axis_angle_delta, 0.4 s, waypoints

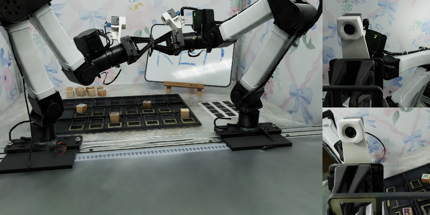R 177 -34 271, -4 100 -7, 91 1 -41, 22. L 142 -14 284, 15 -93 33, -92 -1 40, 12. Camera -756 90 373, 93 -15 -32, -16 -99 0

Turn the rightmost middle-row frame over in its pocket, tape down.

right position: 0.4 -7.0 -1.3; rotation: -0.32 0.27 -0.91 11.6; gripper: 2.4
left position: 0.2 -0.4 -0.5; rotation: 0.96 0.08 0.27 2.4; gripper: 0.0
